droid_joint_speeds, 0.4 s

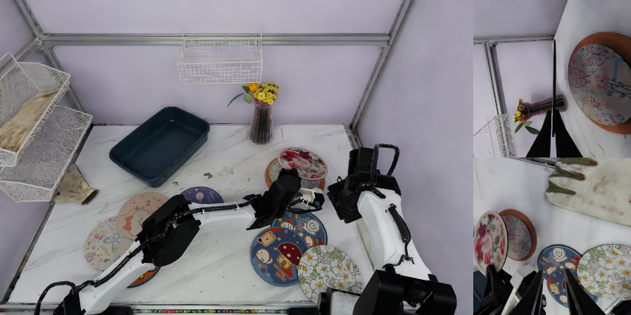R joints -13 70 55 -53 -1 57, 268 -358 145, 36 -7 -93, -87 -37 -31, 29. L joints -62 148 115 14 -34 84, 404 -253 115, 86 -43 -27, -21 18 -96, 2. Camera -129 -74 824, 64 1 -76, 0 -100 0

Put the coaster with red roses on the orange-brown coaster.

[0.00, 0.00, 0.00, 0.00, 0.00, 0.00, 0.68, 0.00, 0.10, -0.07, 0.16, -0.01, 0.00, 1.00]
